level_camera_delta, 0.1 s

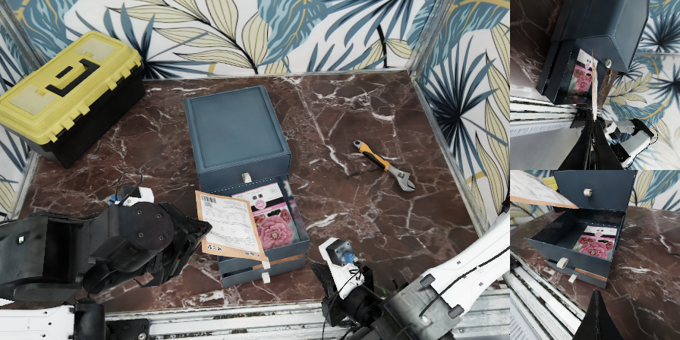R 116 646 205, -53 48 70, 81 7 58, 0. L -83 517 228, 55 64 54, 44 -77 47, 2. Camera 777, 0 83 55, 100 0 0

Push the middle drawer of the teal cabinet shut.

R458490503512488517500 L500500500500500500498
